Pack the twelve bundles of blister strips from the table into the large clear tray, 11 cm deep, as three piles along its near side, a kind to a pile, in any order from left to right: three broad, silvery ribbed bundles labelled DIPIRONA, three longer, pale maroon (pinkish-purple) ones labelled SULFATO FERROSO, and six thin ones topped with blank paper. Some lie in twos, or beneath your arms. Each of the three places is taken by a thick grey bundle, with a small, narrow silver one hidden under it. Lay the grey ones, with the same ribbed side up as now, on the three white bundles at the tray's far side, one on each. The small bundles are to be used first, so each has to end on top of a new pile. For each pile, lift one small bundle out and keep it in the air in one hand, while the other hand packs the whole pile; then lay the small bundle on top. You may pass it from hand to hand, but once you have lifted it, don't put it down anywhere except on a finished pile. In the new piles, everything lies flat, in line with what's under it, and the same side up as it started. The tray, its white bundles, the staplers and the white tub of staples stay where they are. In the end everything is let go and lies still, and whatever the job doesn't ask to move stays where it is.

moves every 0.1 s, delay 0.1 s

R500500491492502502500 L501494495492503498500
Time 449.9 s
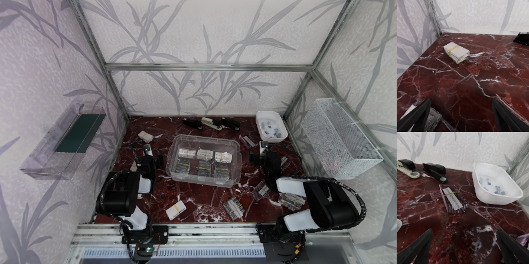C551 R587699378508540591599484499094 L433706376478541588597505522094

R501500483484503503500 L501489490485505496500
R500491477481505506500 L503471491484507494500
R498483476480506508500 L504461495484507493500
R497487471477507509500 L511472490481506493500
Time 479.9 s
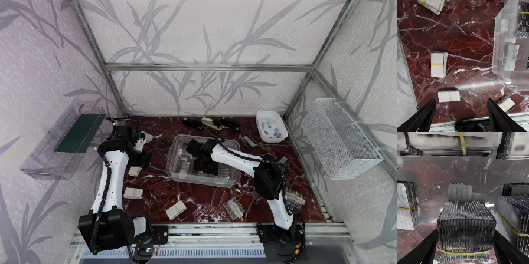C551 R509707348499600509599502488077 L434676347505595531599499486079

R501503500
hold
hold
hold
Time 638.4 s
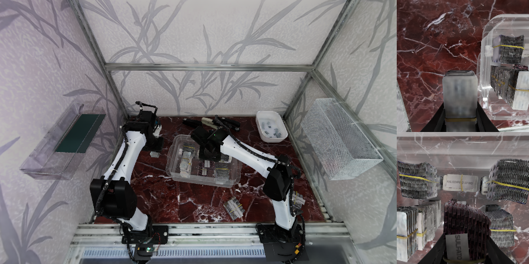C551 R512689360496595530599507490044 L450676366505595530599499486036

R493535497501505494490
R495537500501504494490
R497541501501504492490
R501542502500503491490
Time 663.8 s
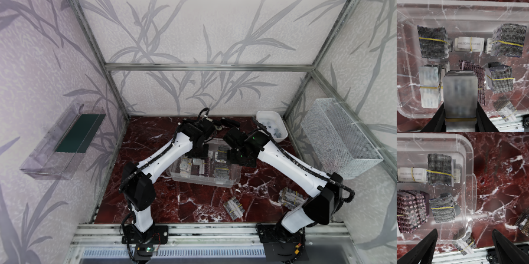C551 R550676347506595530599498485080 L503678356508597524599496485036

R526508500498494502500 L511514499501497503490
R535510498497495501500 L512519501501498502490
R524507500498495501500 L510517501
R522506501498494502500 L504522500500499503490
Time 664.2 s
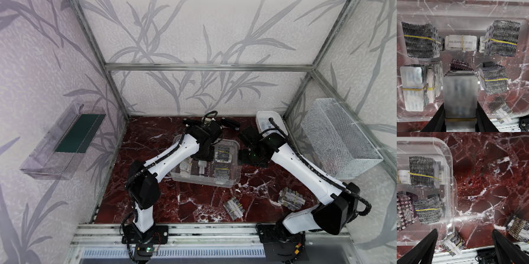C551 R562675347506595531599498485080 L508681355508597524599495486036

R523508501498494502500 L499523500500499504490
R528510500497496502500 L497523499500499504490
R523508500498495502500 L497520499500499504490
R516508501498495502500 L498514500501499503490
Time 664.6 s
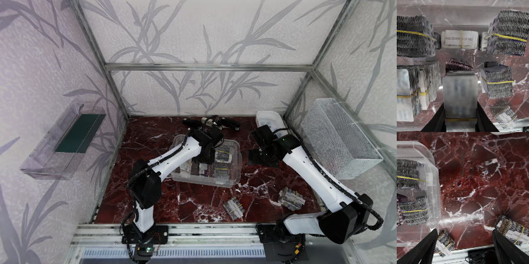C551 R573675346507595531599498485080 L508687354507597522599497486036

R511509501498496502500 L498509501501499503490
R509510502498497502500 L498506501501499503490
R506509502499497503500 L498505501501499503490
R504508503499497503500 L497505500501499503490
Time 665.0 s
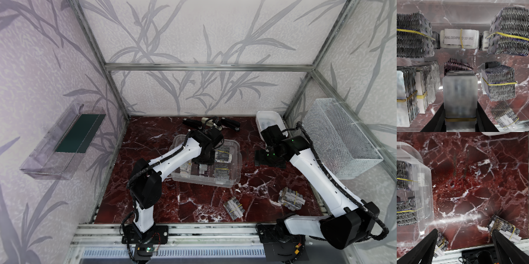C551 R579675346507595531599497485080 L508688354507597522599496486036

R502508503499498503500 L497505500501499503490
R502508504499498503500 L497505500
R502509504498498503500 L498504500
R502509504499498503500 L499503500
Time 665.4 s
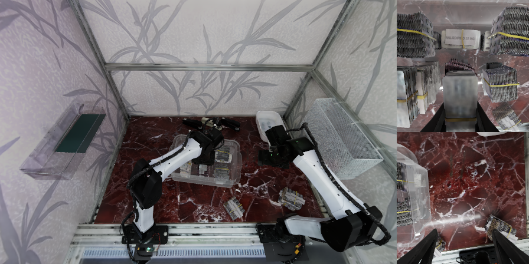C551 R582674345507595531599498484080 L508689354505597523599498486036

R499509503499498503500 L499502500
R496509503499497503500
R494508504499497503500
R494509505498498503500
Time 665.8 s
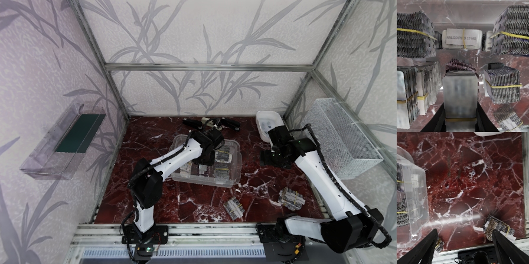C551 R584675345507595531599498484080 L508689354504597523599499486036

R494509505498498503500
R494509505498498503500
R495509504498498503500
R496507503
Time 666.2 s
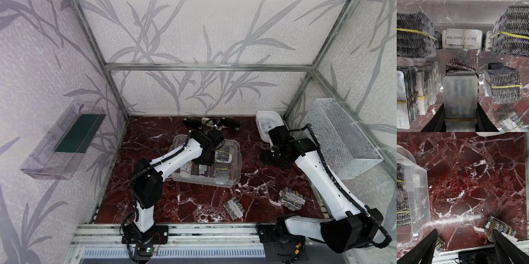C551 R583675345506595531599499485080 L508689354504597523599499486036

R497505502
R498502501
hold
hold
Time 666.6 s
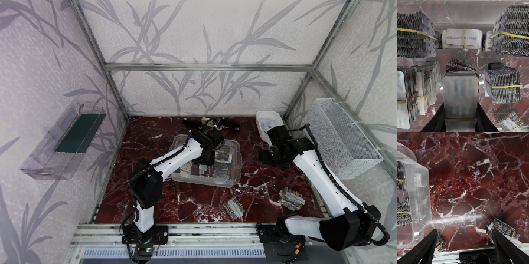C551 R582677346504595530599501486080 L508689354504597523599499486036

hold
L500500499500500500514
L500500499500500500514
L500500500500500500512
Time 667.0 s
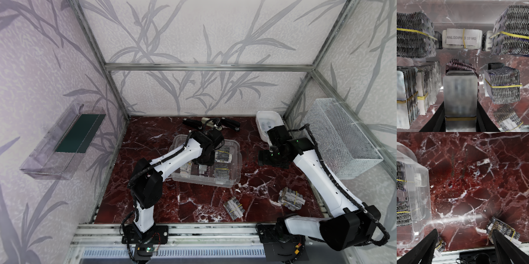C551 R582677346503595530599501486080 L508689354504597523599499486044

hold
hold
hold
L497486497499500501500
L494472494497500503500
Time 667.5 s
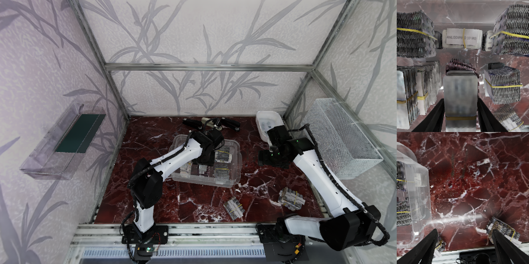C551 R582677346503595530599501486080 L508689354504597523599500486050

L498459495498499502500
L502454497499498501500
L514472495499495501500
L525491493499492501500
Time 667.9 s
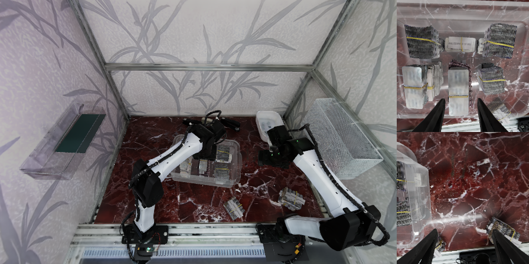C551 R582677346503595530599501486080 L510677355506597525599498487050

L520503493498493502500
L522510495498493502526
L525510499500492501526
L530509502501491500513
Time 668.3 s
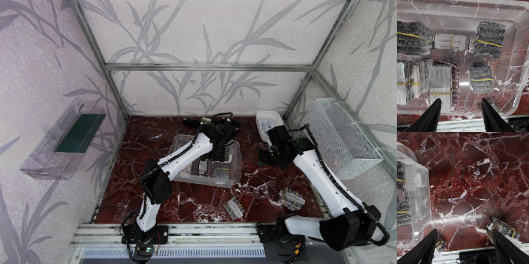C551 R582677346503595530599501486080 L519679354503597524600498492069

L531517501501492499500
L525520501500493499500
L519519504501494499500
L516512506502495498500
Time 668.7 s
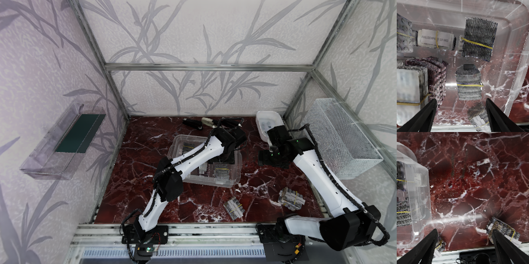C551 R582677346503595530599501486080 L528686353502597523600499498075

L512510505502496498500
L508508504502497499500
L506509503
L503512501
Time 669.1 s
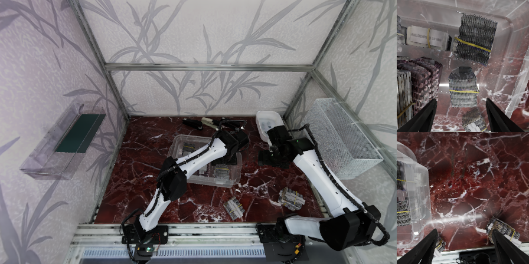C551 R582677346504595530599501486080 L531689354502597524600497501075

L502514500
L501513500500500502500
L502511500
L502511500500500502500
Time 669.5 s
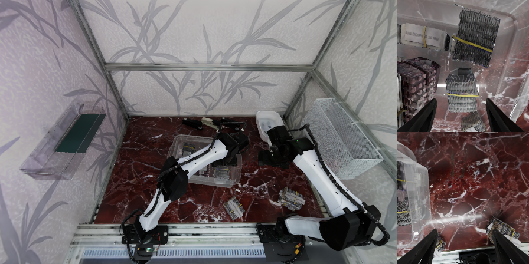C551 R582677346504595530599501486080 L532692354502597524600497502075

L501510499
L500507500
L499505500
L499504500
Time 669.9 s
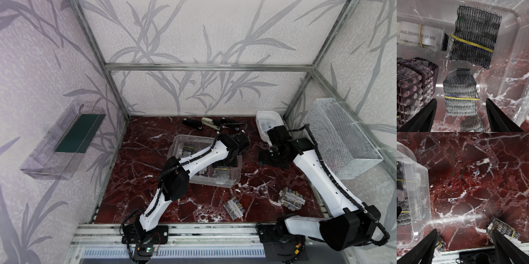C551 R582677346504595530599501486080 L533694354502597524600498501075

L498504500
L498504499
L498503499
L499502499
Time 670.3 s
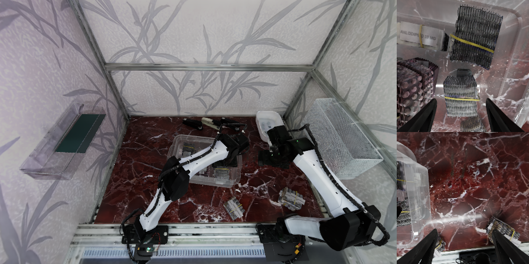C551 R582677346504595530599501486080 L532695354501597524600498502075

hold
hold
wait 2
L502509503500501499500
L504516505
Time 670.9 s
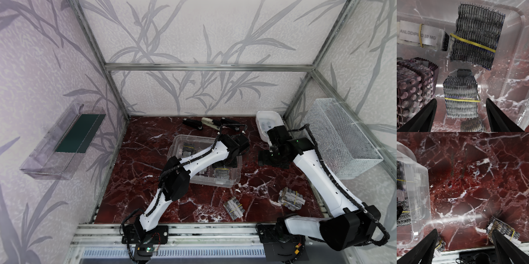C551 R582677346504595530599501486080 L532696354500597524600499502075

L506521507501502498500
L506514507501502497500
L505512505501502497500
L503509505
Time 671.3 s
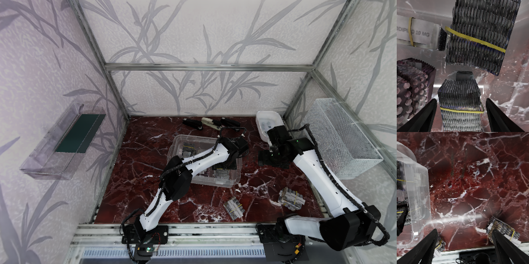C551 R582677346504595530599501486080 L533701354500597524600500501075

L502509503501501499500
L501507503
L501506504
L500508503500501499500
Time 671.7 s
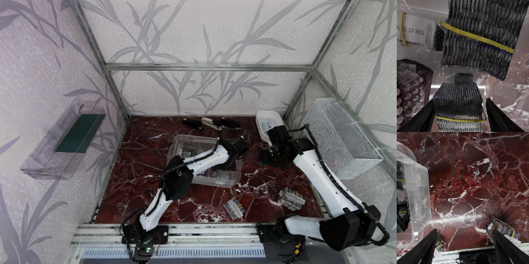C551 R582677346504595530599501486080 L533705354500597524600500501075

L499508502
L501504503
L500503503
L501500504
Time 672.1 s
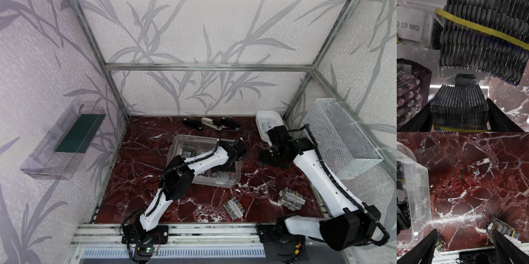C551 R582677346504595530599501486080 L532707354500597523600500501075

L501499503
L501499503
L500499503
L500499502
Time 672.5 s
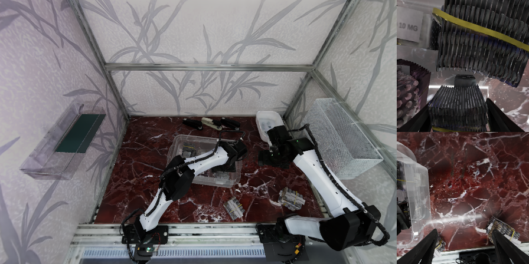C551 R582677346504595530599501486080 L533708354500597524600500501075

L500498501
L501498501
L501497500
L500497500
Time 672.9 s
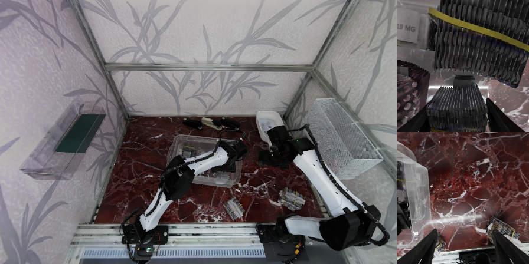C551 R582677346504595530599501486080 L533708354500597524600500500075

L500498500
L500498500
L500498500
L500498500
L500498500
L500498500
L500498500
L500498500
L500498500
L500498500
L500498500
L500498500
L500498500
L500498500
L500498500
L500498500500500500460
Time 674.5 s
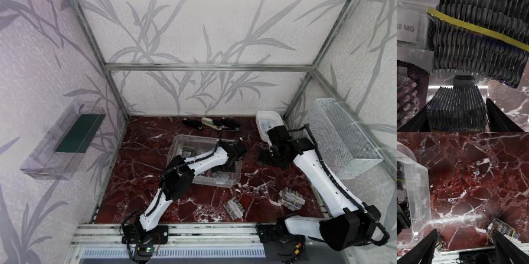C551 R582677346504595530599501486080 L533708354501597524600499500075

L500498500500500500460
L500499500500500500460
L500498500500500500460
L500498500500500500460
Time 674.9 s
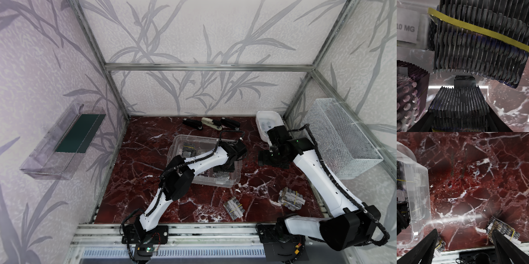C551 R582677346504595530599501486080 L533708354501597524600499500058

L500498500500500500460
L498490499499500501490
L496481497499500502490
L499472499
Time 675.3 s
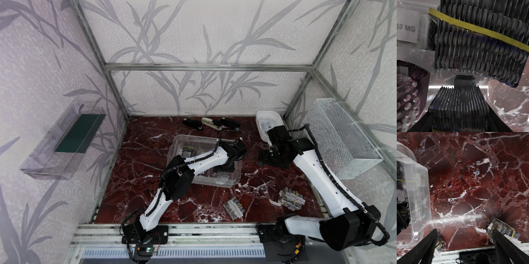C551 R582677346504595530599501486080 L532707354500597523600500500058

L502468502501500499490
L502477501
L500490499
L498497498
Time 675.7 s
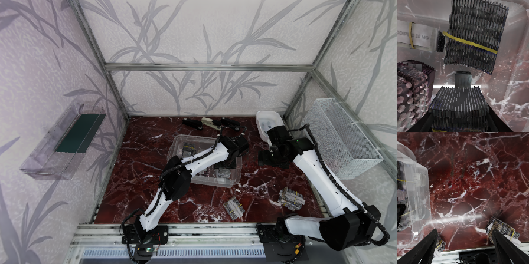C551 R582677346504595530599501486080 L533699354501597524600499500057

L500498500
L502497501
L502497501
L502497502
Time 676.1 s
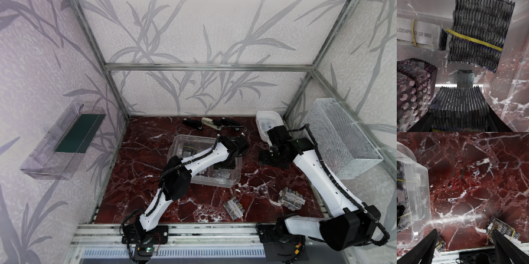C551 R582677346504595530599501486080 L532699354500597523600500500057

L502498501
L502499501
hold
hold
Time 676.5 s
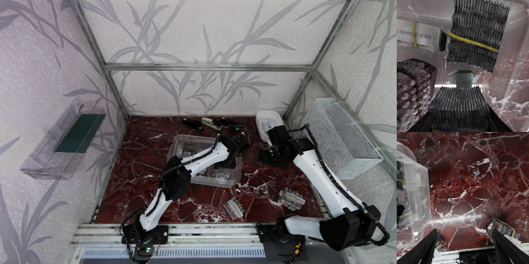C551 R582677346504595530599501486080 L533698354501597523600499500057

hold
L500502500
L500502500
L497487502501501501490
L493472504502503502490
L490454514506505500490
